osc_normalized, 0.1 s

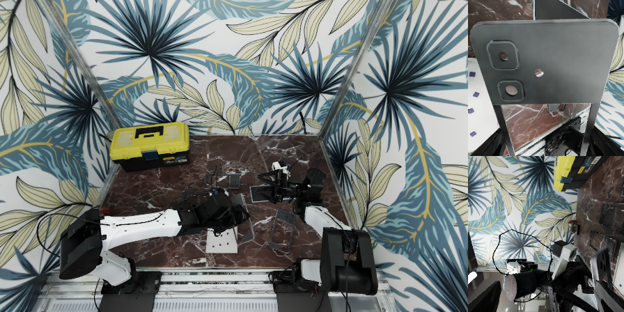R 275 -158 230, 18 98 0, 0 0 -100, 93. L 185 -82 127, 27 -63 -73, 8 -74 67, 82. Camera -110 -61 878, 62 -1 -78, -1 -100 0

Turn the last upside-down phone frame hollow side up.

[-0.004, 0.066, 0.000, 0.001, 0.001, 0.004, -1.00, 0.011, 0.039, 0.045, -0.179, -0.018, 0.045, -0.54]
